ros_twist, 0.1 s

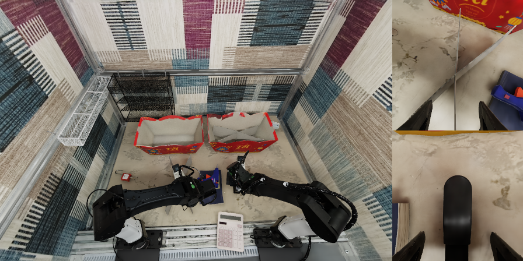R 277 -169 43, 56 -5 -83, -8 -100 0, 83. L 204 121 130, 60 27 -76, 44 -90 2, 60. Camera -106 46 903, 64 0 -77, -1 -100 -1

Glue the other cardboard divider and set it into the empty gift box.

right_twist: {linear: {x: -0.031, y: -0.008, z: 0.092}, angular: {x: -0.04, y: 0.05, z: 0.00}}
right_gripper: {position: 0.084}
left_twist: {linear: {x: 0.000, y: 0.000, z: 0.000}, angular: {x: 0.00, y: 0.00, z: 0.00}}
left_gripper: {position: 0.026}
